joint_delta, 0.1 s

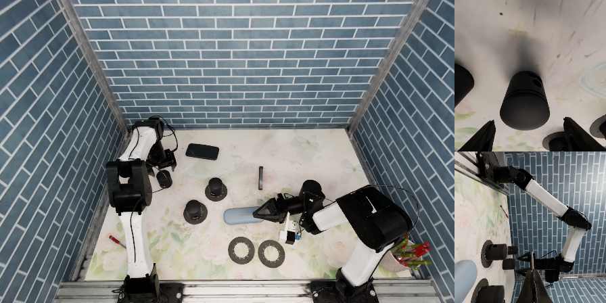R joints 24 102 26 75 -80 -91, 207 -37 159, -22 98 0, 1 1 100, 2. L joints 2 129 114 -76 0 -18, 433 323 85, -2 0 -100, 35 -94 -1, 74. Camera -130 62 889, 64 0 -77, -1 -100 0

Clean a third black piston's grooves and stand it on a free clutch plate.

R500500500500500500498 L507497470529503508501
